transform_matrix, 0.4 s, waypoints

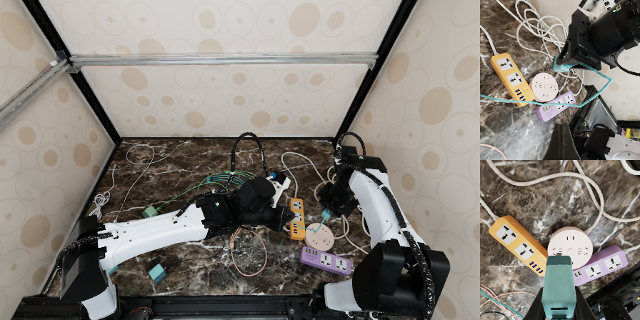R 255 -353 164, 4 -4 -100, -73 -68 0, 26. L 206 -205 234, 20 -82 -54, -59 -54 59, 0. Camera -60 -58 798, 64 -1 -77, -1 -100 0
right matrix: 0.681 -0.731 0.039 0.255 -0.730 -0.682 -0.045 -0.353 0.059 0.002 -0.998 0.164; gripper: 0.026
left matrix: 0.777 -0.595 0.205 0.206 -0.199 -0.542 -0.817 -0.205 0.597 0.594 -0.539 0.234; gripper: 0.000

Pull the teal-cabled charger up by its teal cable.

right matrix: 0.679 -0.708 -0.196 0.215 -0.691 -0.706 0.157 -0.360 -0.249 0.029 -0.968 0.117; gripper: 0.000
left matrix: 0.912 -0.315 0.262 0.172 -0.060 -0.735 -0.675 -0.208 0.405 0.600 -0.690 0.207
